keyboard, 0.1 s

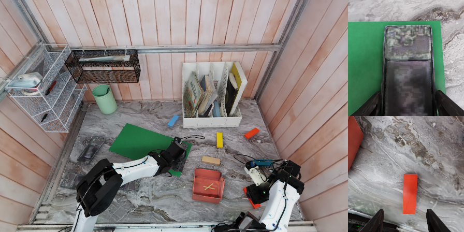R 316 804 240, -9 97 23, 94 1 35, 56. L -19 869 423, 19 83 53, 93 1 -36, 76. Camera 889, -2 78 63, 100 2 0

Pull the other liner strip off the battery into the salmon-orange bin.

R> x1 L> f1 x14
